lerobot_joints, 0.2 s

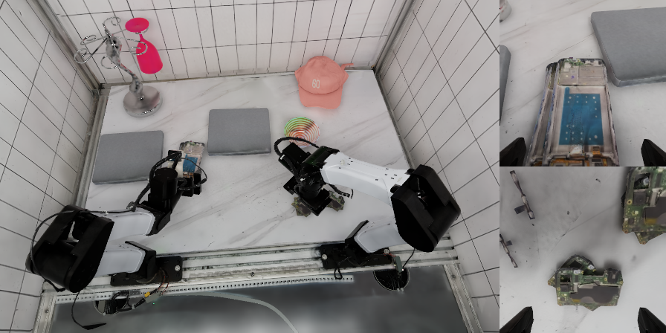R joints 39 80 45 -55 2 87, 166 -176 49, 1 -2 -100, -75 -66 0, 82. L joints -26 75 10 34 -13 -8, 296 195 57, 84 -19 -51, -22 -98 1, 92. Camera -161 7 901, 47 -2 -88, -8 -100 -1
{"right_j1.pos": 38.6, "right_j2.pos": 79.9, "right_j3.pos": 45.0, "right_j4.pos": -54.5, "right_j5.pos": 1.6, "right_j6.pos": 87.4, "right_grip.pos": 89, "left_j1.pos": -26.2, "left_j2.pos": 75.2, "left_j3.pos": 9.9, "left_j4.pos": 33.9, "left_j5.pos": -12.7, "left_j6.pos": -7.6, "left_grip.pos": 99}

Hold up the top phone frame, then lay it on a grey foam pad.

{"right_j1.pos": 38.6, "right_j2.pos": 79.5, "right_j3.pos": 44.5, "right_j4.pos": -54.5, "right_j5.pos": 1.6, "right_j6.pos": 87.5, "right_grip.pos": 90, "left_j1.pos": -25.8, "left_j2.pos": 75.1, "left_j3.pos": 10.0, "left_j4.pos": 34.4, "left_j5.pos": -12.4, "left_j6.pos": -7.4, "left_grip.pos": 100}
